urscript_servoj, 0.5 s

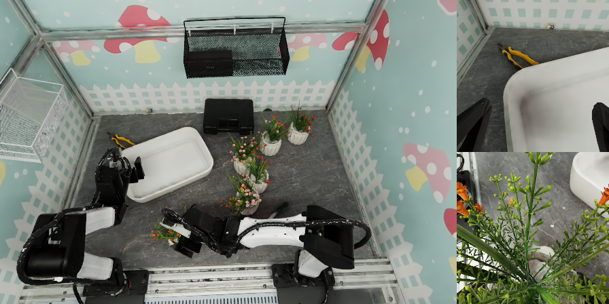R joints 73 89 48 0 0 0, 125 97 112, 22 72 -66, 95 -30 0, 85. L joints -3 84 22 46 -8 0, 397 311 128, 95 10 -30, 9 -99 -4, 92. Camera -133 -45 957, 56 -3 -83, -4 -100 1
servoj([1.2711, 1.5509, 0.8422, -0.0034, 0.0054, 0.0020]) # right
rq_move(19) # right
servoj([-0.0519, 1.4706, 0.3926, 0.8019, -0.1419, 0.0079]) # left
rq_move(0) # left

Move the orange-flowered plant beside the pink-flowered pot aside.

servoj([1.2893, 1.4332, 0.6598, 0.1022, 0.0035, -0.0058]) # right
rq_move(80) # right
